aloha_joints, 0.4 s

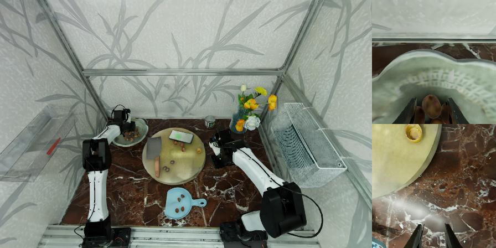R joints 14 80 60 -53 -2 -5, 284 -224 132, 27 11 -96, 34 -94 -1, 31. L joints 2 145 116 -18 2 3, 642 311 43, 68 -4 -73, -5 -100 0, 39. Camera -112 -62 888, 67 -1 -75, -3 -100 -2
[0.039, 2.525, 2.031, -0.316, 0.036, 0.053, 0.41, 0.251, 1.405, 1.055, -0.926, -0.038, -0.094, 0.32]

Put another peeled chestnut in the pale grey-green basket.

[0.042, 2.525, 2.038, -0.323, 0.036, 0.053, 0.40, 0.181, 1.434, 1.084, -0.899, -0.057, -0.162, 0.31]
